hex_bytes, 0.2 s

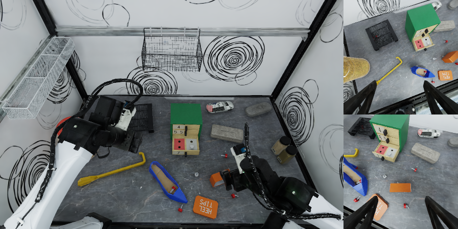R 235 689 313, -24 71 66, 94 1 34, 93. L -149 574 378, 19 84 51, 94 0 -35, 93. Camera 861, 1 76 64, 100 -1 0

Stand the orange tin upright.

6127B790B86A8537AD000800800800800800800000
